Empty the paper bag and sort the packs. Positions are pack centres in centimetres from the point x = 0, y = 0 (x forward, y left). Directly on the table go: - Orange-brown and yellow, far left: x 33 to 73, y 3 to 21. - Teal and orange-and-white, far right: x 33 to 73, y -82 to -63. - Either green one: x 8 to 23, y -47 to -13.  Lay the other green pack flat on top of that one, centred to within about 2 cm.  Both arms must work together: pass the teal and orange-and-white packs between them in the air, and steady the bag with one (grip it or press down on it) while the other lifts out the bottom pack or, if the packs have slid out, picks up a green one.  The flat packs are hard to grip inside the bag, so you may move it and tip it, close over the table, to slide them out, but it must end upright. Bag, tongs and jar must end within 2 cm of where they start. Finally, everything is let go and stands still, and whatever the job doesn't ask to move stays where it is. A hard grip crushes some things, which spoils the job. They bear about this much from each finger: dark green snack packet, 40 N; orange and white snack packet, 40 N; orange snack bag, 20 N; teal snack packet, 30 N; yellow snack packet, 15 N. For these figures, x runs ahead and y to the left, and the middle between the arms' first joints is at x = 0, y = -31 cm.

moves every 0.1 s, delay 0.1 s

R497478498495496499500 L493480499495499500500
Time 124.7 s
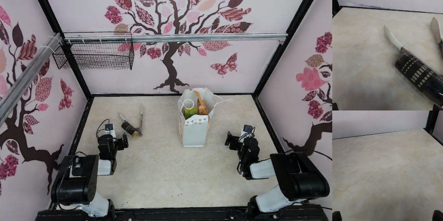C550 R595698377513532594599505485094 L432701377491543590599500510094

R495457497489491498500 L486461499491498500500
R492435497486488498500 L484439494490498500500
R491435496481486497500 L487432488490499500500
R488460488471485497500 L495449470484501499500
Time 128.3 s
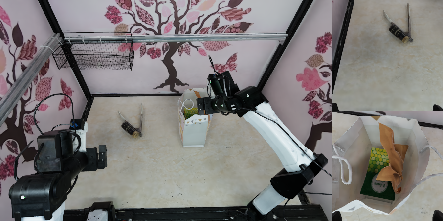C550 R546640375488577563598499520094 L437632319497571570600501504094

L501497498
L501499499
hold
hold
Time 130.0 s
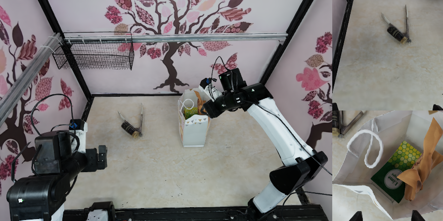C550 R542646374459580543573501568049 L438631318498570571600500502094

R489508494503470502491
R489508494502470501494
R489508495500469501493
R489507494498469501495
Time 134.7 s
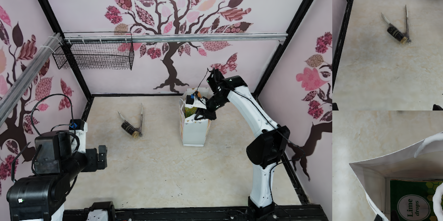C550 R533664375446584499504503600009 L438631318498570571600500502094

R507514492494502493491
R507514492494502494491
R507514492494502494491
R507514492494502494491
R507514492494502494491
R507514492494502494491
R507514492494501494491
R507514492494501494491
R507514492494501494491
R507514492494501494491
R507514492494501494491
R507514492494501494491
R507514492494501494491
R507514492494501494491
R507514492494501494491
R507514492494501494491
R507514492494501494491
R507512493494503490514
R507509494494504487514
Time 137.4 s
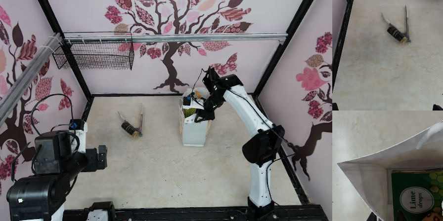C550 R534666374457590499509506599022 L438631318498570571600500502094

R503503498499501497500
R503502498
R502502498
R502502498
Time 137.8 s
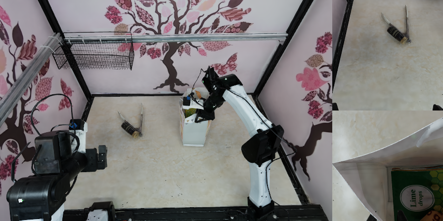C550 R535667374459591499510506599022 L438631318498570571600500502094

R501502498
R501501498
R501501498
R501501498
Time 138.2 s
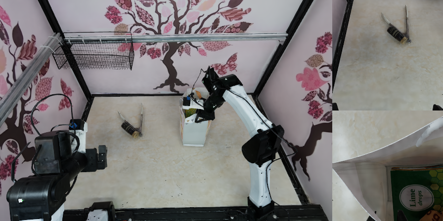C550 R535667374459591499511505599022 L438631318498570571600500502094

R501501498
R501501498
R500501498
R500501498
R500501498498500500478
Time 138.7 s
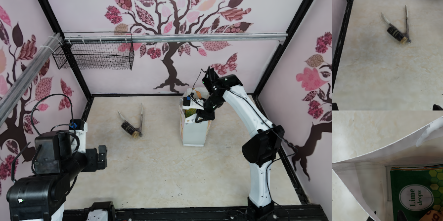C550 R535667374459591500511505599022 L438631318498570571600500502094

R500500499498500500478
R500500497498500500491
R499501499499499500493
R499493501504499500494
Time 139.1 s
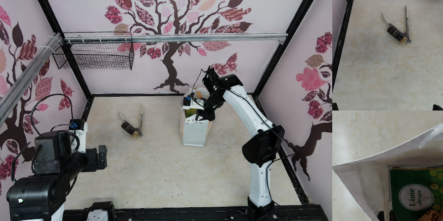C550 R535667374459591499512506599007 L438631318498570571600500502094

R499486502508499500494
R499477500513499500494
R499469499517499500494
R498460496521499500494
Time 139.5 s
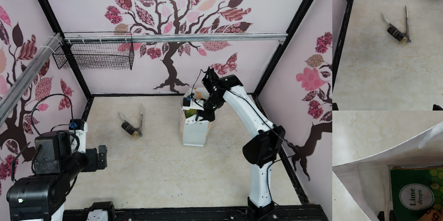C550 R535666372460592499511506599006 L438631318498570571600500502094

R497451497524499501494
R496450503524499503495
R494452509523498506495
R491453516523498509495
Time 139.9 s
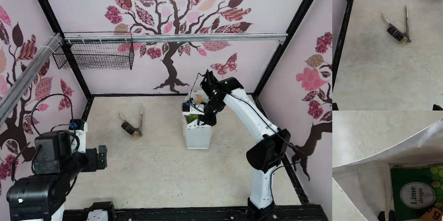C550 R537666366469595499512505599005 L438631318498570571600500502094

R489453519524498511495
R489453520524498511495
R488453520524498511495
R488455520523498511495
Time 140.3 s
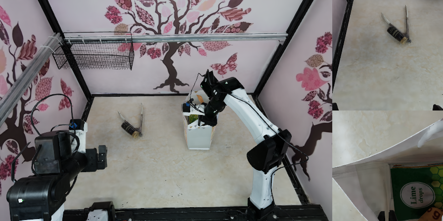C550 R538665366469595500512504599005 L438631318498570571600500502094

R488460521521498510495
R488469521518498509495
R488481520514498507495
R490492518510498505495
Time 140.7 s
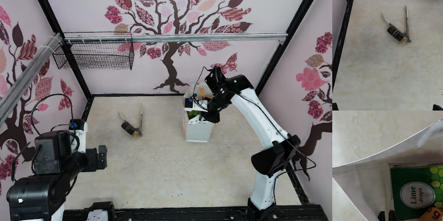C550 R537656367464593511512492599005 L438631318498570571600500502094

R491498515506499503495
R493499512505499502495
R494500510504499502495
R496501508
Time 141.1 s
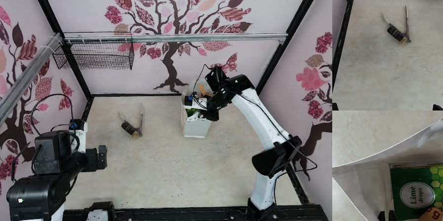C550 R535654369461591516511487599005 L438631318498570571600500502094

R497502506
R499503503
R500504501
R500504500
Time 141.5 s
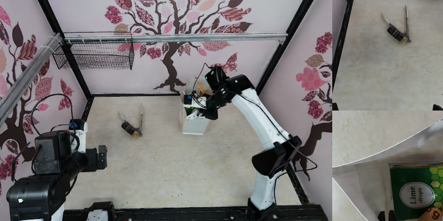C550 R535653371460590519511484598005 L438631318498570571600500502094

R500504499
R500504499
R500504499
R500504499
R500503500
R500502500
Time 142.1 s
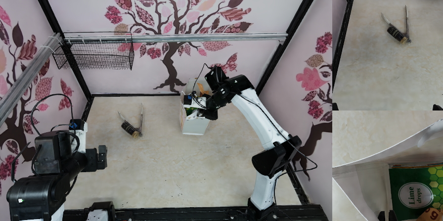C550 R535654371460590518510485598005 L438631318498570571600500502094

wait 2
R494496495495504506495
R488491491491509511495
R483485487487513516495
R480480485485516518495
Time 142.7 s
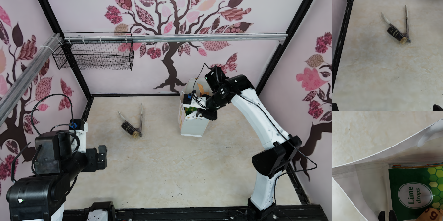C550 R533653370457589516515489598005 L438631318498570571600500502094

R480475484485517519495
R480470483485519519495
R482465483486520519495
R484461483487521519495
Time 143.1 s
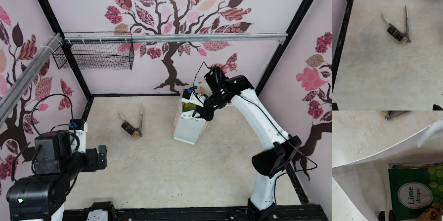C550 R528651367448585511532507594005 L438631318498570571600500502094

R487458482489523518495
R489457481490524516495
R487459480490525515495
R486465480489525514495
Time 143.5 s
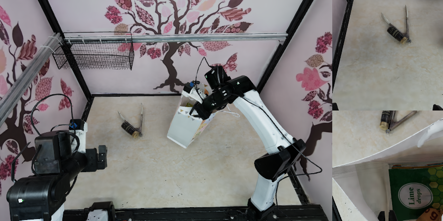C550 R524645365441580515551522583005 L438631318498570571600500502094

R485471481489526514495
R486475483489527513495
R486474486490528514495
R487472490491528516495
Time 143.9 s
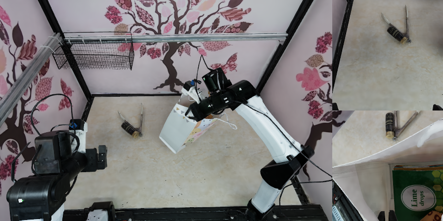C550 R519640360438576518563534570005 L438631318498570571600500502094

R487471493491527518495
R487470495491526520495
R486470497491524522495
R486471498491522524495
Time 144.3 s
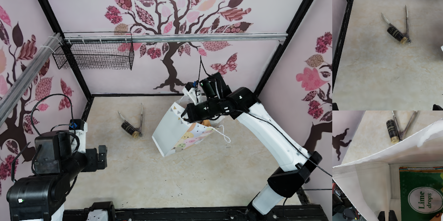C550 R514638355435571525573551546005 L438631318498570571600500502094

R485474500490520525495
R482474501490518527495
R479475501490516529495
R478475501491515531495
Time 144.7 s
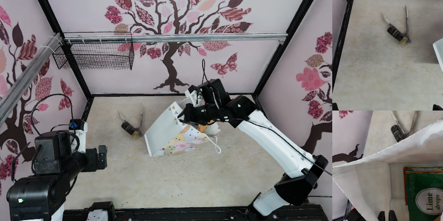C550 R510639355429565529571566524005 L438631318498570571600500502094

R477476500490513532495
R476475499490512533495
R476475500490512533495
R477474501490513534495
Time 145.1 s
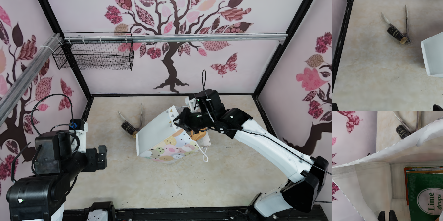C550 R505646355424556532560580504005 L438631318498570571600500502094

R480473502491514535495
R484472505492515536495
R488474506493516534495
R491476506493515532495
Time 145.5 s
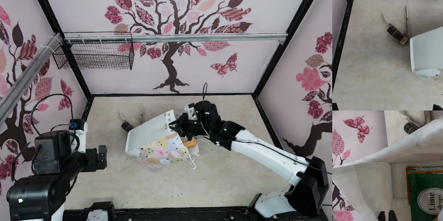C550 R501651355418544537543590488005 L438631318498570571600500502094

R493477505493513528495
R496476504494511525495
R497476503495510523495
R499477501496508522495
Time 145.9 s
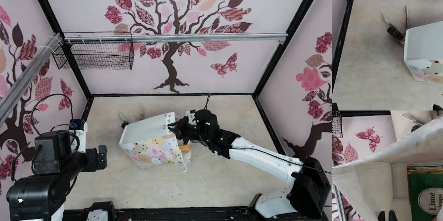C550 R499654356417534545526594478005 L438631318498570571600500502094

R499477500496508521495
R500478500496507520495
R499477500496507519495
R499475500497505517495
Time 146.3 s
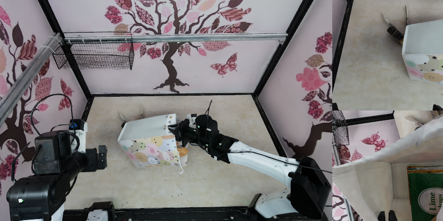C550 R500656357417528549517595474005 L438631318498570571600500502094

R499473499498504515495
R499472499499503514495
R498472499500502514495
R498472498500502513495
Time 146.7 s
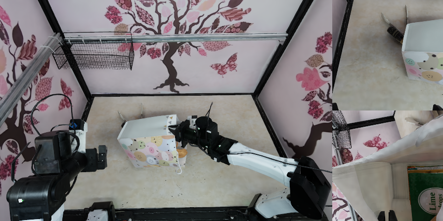C550 R500657357418527551514595472005 L438631318498570571600500502094

R498472499500501513495
R498472499501501512495
R499471500503501511495
R499471501505500510495
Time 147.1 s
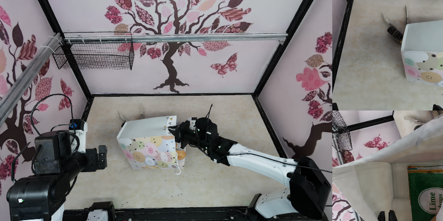C550 R500657356418527551510594467005 L438631318498570571600500502094

R499474502506500508495
R498478503506500507495
R498482503505500505495
R498484503505500505495
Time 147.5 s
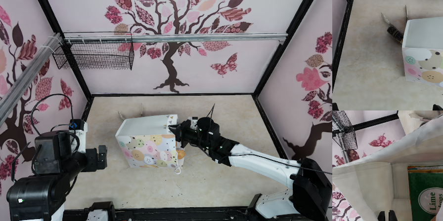C550 R500654356417524551507594467005 L438631318498570571600500502094

R498484503505500505495
R498484503505500505495
R498484503505500505495
R498484503505500505495
R497484503505500505495
R497484502505499505495
R497484502505500505495
R497484502505500505495
R497484502505500505495
R498484503505500505495
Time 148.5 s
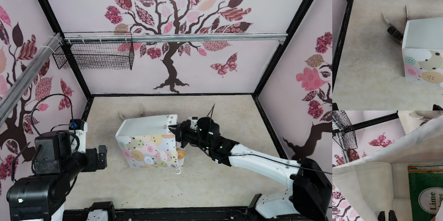C550 R500654356417524551507594467005 L438631318498570571600500502094

R503495503505500507495
R508507502505501510495
R514514499506501514495
R520519499506501516495
R522510498507501518495
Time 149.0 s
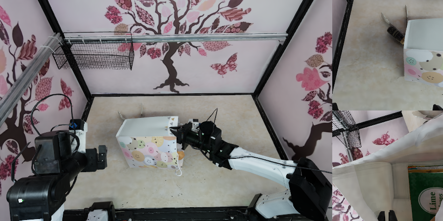C550 R502658355416518551501595469005 L438631318498570571600500502094

R520496498510501520495
R518492498510500521495
R519496499509500521495
R518502499507500519495
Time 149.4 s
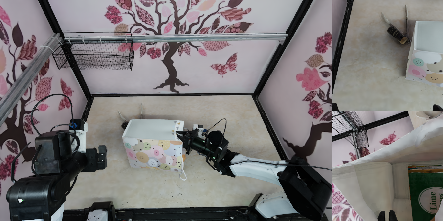C550 R508663355415505552489596473005 L438631318498570571600500502094

R517505498506500516495
R516503497505500513495
R513497497505501511495
R513494497505501511495
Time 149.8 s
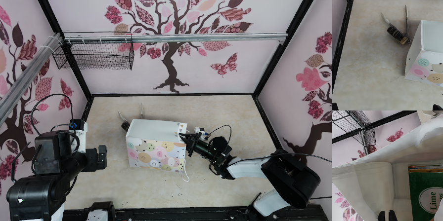C550 R511667355414496551480595474005 L438631318498570571600500502094

R513496497504502510495
R514502498503502509495
R516506499502503508495
R516506499502503508495
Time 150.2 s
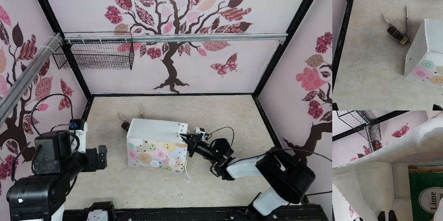C550 R512667354413491549476594475005 L438631318498570571600500502094

R517498497504504509495
R515485496508504511495
R513479495510503512495
R513479496510503511495
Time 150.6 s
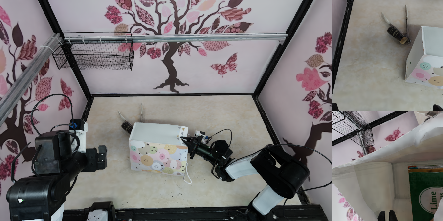C550 R513673355413495550478593470005 L438631318498570571600500502094

R513479496510503511495
R512478495510503511495
R512478495510503511495
R511477496511503511495
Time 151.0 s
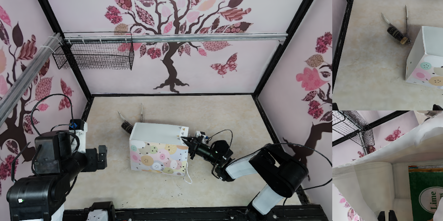C550 R513673355413495550477592469005 L438631318498570571600500502094

R509475496511503510495
R507474496512503509495
R506473497512502508495
R505472497512502508495
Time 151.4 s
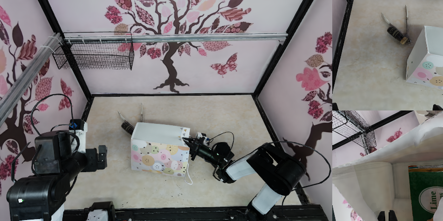C550 R515674354414494551474591468005 L438631318498570571600500502094

R504472497512501508495
R504472497512501508495
R500500500500500500495
hold
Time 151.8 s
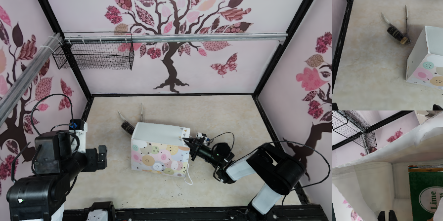C550 R515674354415493552474591469005 L438631318498570571600500502094

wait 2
R492490499503500503495
R484481497507500506495
R474475497509501509495
R465469498510501511495
R458468498510501512495
